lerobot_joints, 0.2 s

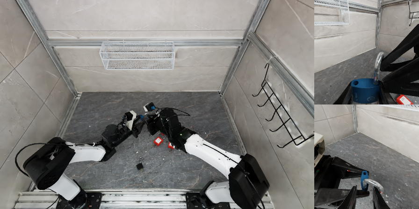R joints 40 78 52 4 -5 -2, 326 -12 248, 64 67 -37, 72 -70 0, 23. L joints -37 93 33 61 7 0, 344 15 215, 71 -70 0, -70 -71 0, 38. Camera -120 -65 880, 65 0 -76, 0 -100 0
{"right_j1.pos": 39.9, "right_j2.pos": 77.9, "right_j3.pos": 52.2, "right_j4.pos": 4.0, "right_j5.pos": -5.3, "right_j6.pos": -2.2, "right_grip.pos": 24, "left_j1.pos": -37.4, "left_j2.pos": 92.6, "left_j3.pos": 32.8, "left_j4.pos": 60.7, "left_j5.pos": 7.4, "left_j6.pos": -0.2, "left_grip.pos": 39}

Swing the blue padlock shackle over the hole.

{"right_j1.pos": 39.9, "right_j2.pos": 80.5, "right_j3.pos": 55.7, "right_j4.pos": 5.3, "right_j5.pos": -6.2, "right_j6.pos": -2.4, "right_grip.pos": 24, "left_j1.pos": -37.4, "left_j2.pos": 92.6, "left_j3.pos": 32.8, "left_j4.pos": 60.7, "left_j5.pos": 7.3, "left_j6.pos": -0.2, "left_grip.pos": 0}
